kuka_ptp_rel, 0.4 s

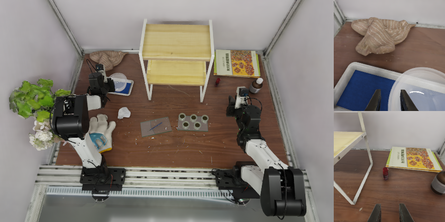R joints 1 59 15 29 -4 -1, 336 -289 151, 96 9 -27, 9 -100 0, 24. L joints 4 107 51 25 -1 0, 490 347 70, 85 8 -52, 9 -100 -1, 27. Camera -146 -8 949, 46 3 -89, 2 -100 -2

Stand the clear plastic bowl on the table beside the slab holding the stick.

R: GRIP(23.5)
L: PTP_REL {A1 -0.05, A2 0.00, A3 -0.10, A4 0.14, A5 -0.06, A6 -0.32}
L: GRIP(4.3)
